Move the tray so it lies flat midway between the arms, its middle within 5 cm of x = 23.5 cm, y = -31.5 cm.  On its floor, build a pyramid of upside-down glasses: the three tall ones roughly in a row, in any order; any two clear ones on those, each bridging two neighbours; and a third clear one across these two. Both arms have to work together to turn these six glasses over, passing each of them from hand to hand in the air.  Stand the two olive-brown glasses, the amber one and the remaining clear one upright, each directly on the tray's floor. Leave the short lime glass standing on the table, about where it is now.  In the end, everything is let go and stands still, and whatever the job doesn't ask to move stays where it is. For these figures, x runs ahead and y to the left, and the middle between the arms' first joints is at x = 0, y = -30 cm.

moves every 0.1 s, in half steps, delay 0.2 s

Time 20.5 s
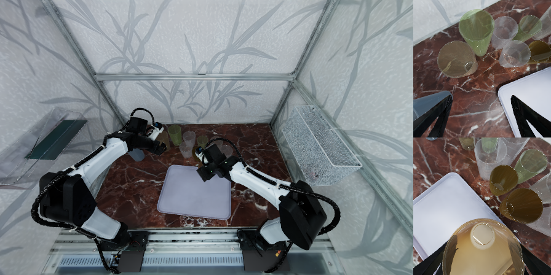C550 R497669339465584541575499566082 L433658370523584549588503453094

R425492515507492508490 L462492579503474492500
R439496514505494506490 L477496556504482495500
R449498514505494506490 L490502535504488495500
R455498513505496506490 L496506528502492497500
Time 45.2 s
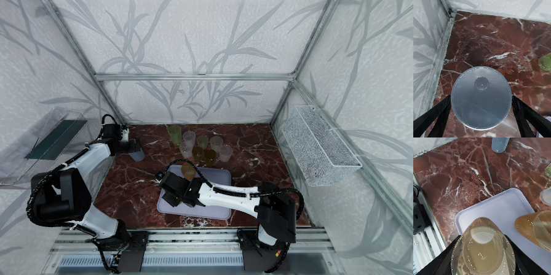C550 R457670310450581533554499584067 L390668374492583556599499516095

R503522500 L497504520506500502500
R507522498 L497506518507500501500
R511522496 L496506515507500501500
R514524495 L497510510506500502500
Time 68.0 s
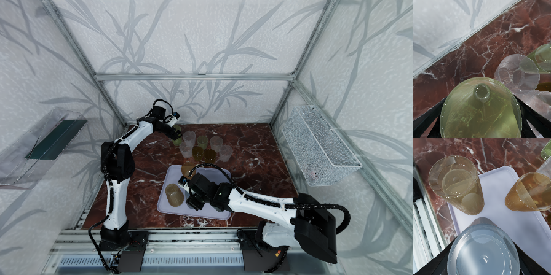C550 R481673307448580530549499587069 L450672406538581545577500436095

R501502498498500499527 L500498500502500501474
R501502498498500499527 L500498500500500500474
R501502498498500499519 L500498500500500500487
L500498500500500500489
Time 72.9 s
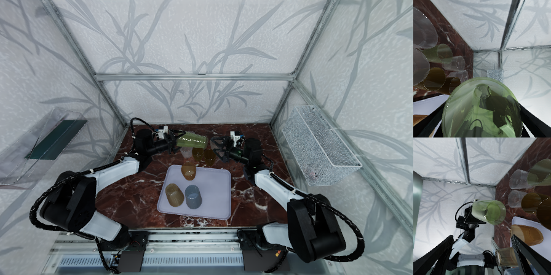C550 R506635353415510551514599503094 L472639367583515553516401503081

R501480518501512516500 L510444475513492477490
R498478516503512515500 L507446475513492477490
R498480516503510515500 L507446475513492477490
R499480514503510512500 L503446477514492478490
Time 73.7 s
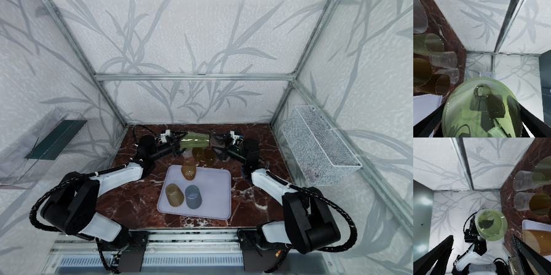C550 R505634357418505557503600495094 L476638364582507557503400508081

R503482502510504503500 L492454484516498492490
R503486502509504502500 L495458486516500492490
R502492501506502502500 L499468492514500495490
L501486496507500498490
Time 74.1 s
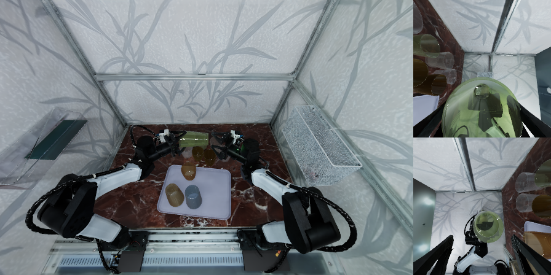C550 R506632358419502559501600498094 L475633363581502559500400503081

hold
R500506497
R498506499
R500504500
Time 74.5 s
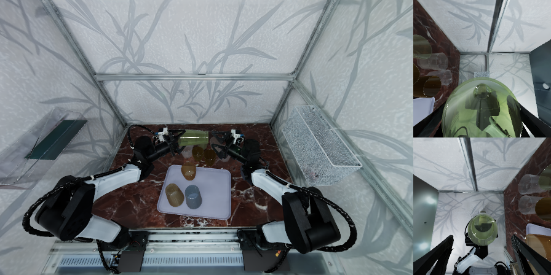C550 R506631358419500559500600500094 L475631362581499558499400500081

hold
hold
R485500506
R469498514
R454496517
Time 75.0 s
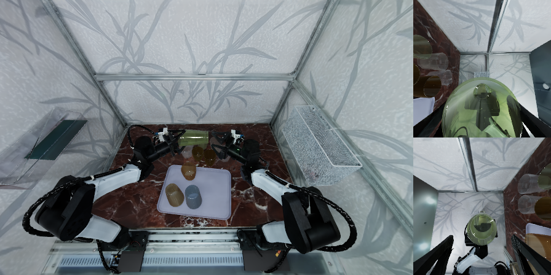C550 R506632358419501559501600499094 L475631362581499559499400500081

R454484523
R463472525506504502500
R473470522506504502500
R478474518506504502500
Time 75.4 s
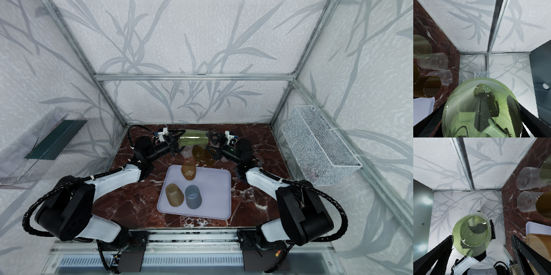C550 R498635358418503557502600496094 L475631362581499559498400500081

R481476518506504502500
R482478517504502501500
R485474516506502502500
R485472513506502502500
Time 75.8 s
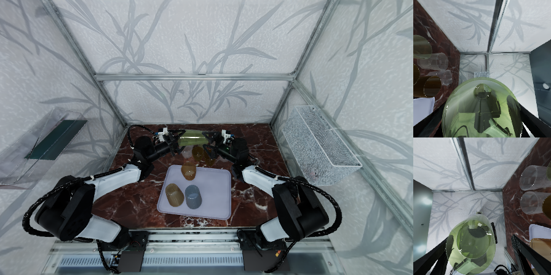C550 R494635360419504558502600496094 L475631362581499559499400500081

R483476512506502502500
R485478509
R491478508
R495476509506502502500
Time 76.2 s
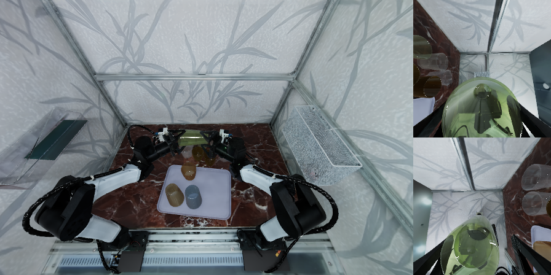C550 R492635361419503558502600497094 L475631362581499559499400500081

R498474509506500502500
R497474508506500502500
R497474508506500502500
R498478506
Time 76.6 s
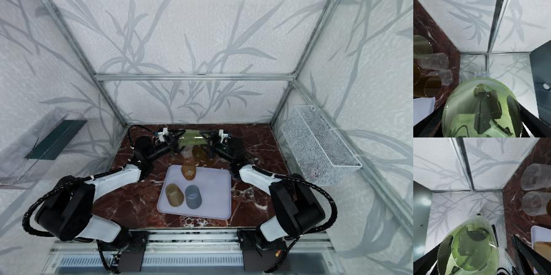C550 R492635361419503559502600497094 L475632362581499559499400500081

R499490504
hold
hold
hold
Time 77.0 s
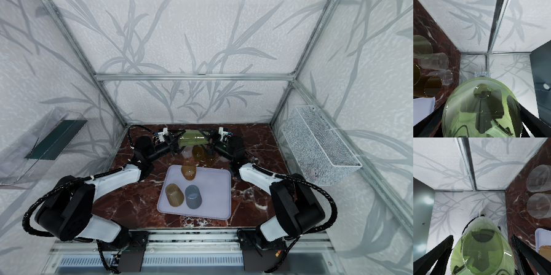C550 R491632362419501559501600499094 L475632362581499559499400500081

R500502500500500500460
R500500500500500500460
R500500500500500500478
R500500500501500498487
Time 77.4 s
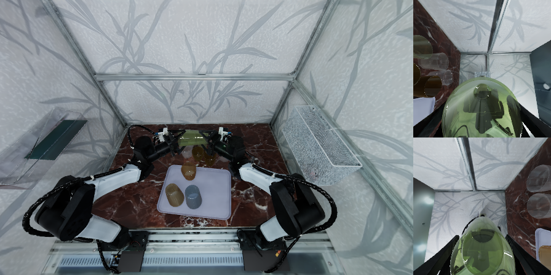C550 R491632362419501559500600499066 L475632362581499559499400500081

R500500500501500498487
R500500500501500498487
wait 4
L500500500500500500515
L500500500500500500515
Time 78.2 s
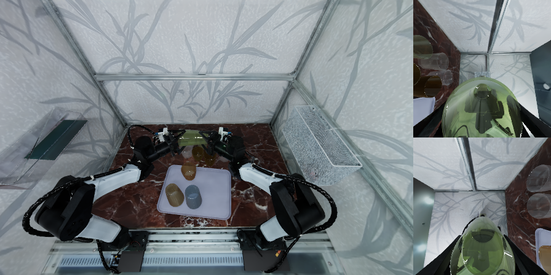C550 R491632362419501559501600499066 L475632362581499559499400500081

L500500500500500500511
R500494500
R500494500
R500494500
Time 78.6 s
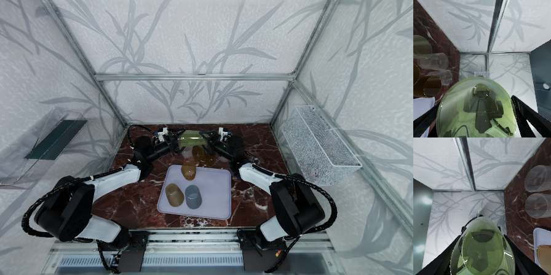C550 R491633362419502559502600499066 L475631362581499559499400500095

R500494500
R500494500
R516494499 L482504494
R531496499 L464504487
R543496487504496495490 L437512480
R551496476506494489490 L417518476
R549500462505492486490 L419522478
R537502443509486479490 L459530491507512510500
R528510431511480473490 L499538504514524521500
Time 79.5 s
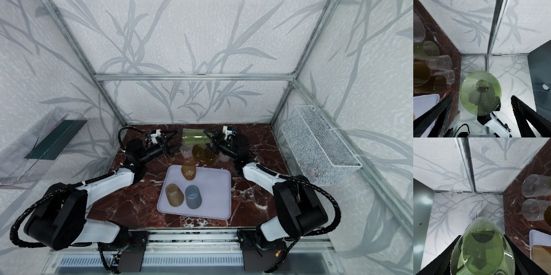C550 R499631363420503560505600502066 L463632360579499561499400500095

R525516426511478466490 L522542514521532531500
R524522423511476463490 L529544525525534537500
R521528420511476460490 L527544524525534540500
R520534419509476459490 L527548521522534540500
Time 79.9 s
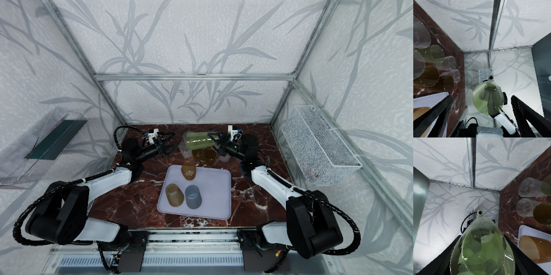C550 R503629356417507555516598511066 L464634361585501553507401491095

R518536421506478459490 L527558521519532540500
R518532421508478461490 L527566521518532542500
R518526421508478461490 L527572518517532543500
R517516422509476462490 L527572514515534542500
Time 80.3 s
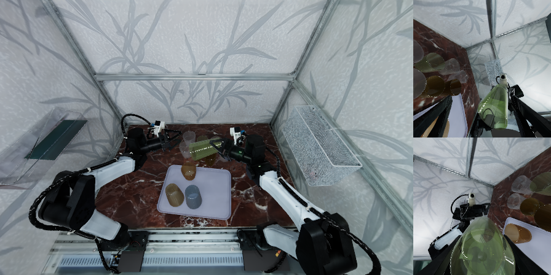C550 R506630346415519549533592521066 L468635365591508540521407471095

R518512421511476463490 L529574508514534544500
R518514421511476463490 L533576503513536543500
R519518416509476462490 L535580497511536544500
R518520418508476463490 L532582494511534544500
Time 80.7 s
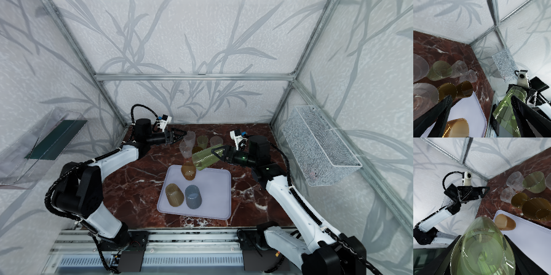C550 R509631336416533543550580535066 L473639371593523529535420451095

R518520418508478463490 L530584488510534543500
R518522418508480461490 L528584486511532544500
R518524418508480461490 L525584484510532546500
R516524417508480461490 L523582483510530546500
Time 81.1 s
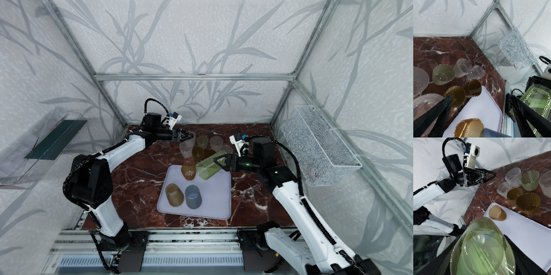C550 R512631327420545539559566547066 L480643372591537518539435435095

R518526418508482461490 L523580477510530546500
R518528418507482462490 L521580473512530547500
R514530420507484462490 L519580469512530547500
R513532424507484462490 L517578468511530549500
